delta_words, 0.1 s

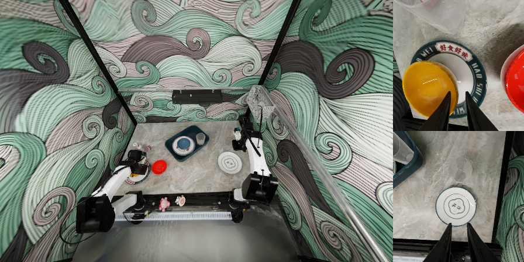R 270 687 436, -3 95 32, 100 0 10, 28. L -410 828 336, -18 95 27, 97 21 -10, 28. Camera 894, -1 76 65, 100 1 0

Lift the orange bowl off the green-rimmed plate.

R right 0 tipaway 0 open 1 L right 1 up 41 away 4 tipaway 1 open 1
